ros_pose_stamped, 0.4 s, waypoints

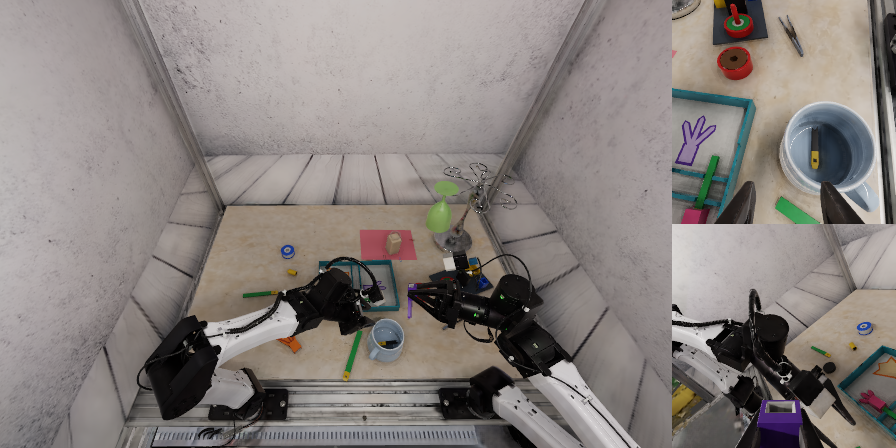R 161 -101 321, 35 93 -8, 78 -34 -52, 23. L 188 -16 138, 16 -75 -64, -98 -20 -1, 40. Camera -144 76 886, 67 0 -74, 0 -100 0
right_pose: {position: {x: 0.1611, y: -0.1010, z: 0.3207}, orientation: {x: -0.694, y: -0.239, z: -0.433, w: 0.523}}
right_gripper: {position: 0.0227}
left_pose: {position: {x: 0.1883, y: -0.0159, z: 0.1385}, orientation: {x: 0.699, y: -0.575, z: 0.331, w: 0.268}}
left_gripper: {position: 0.0404}

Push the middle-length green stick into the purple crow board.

right_pose: {position: {x: 0.1425, y: -0.0437, z: 0.2800}, orientation: {x: -0.714, y: -0.164, z: -0.218, w: 0.645}}
right_gripper: {position: 0.0000}
left_pose: {position: {x: 0.2434, y: 0.1395, z: 0.1154}, orientation: {x: 0.729, y: -0.638, z: 0.187, w: 0.160}}
left_gripper: {position: 0.0406}
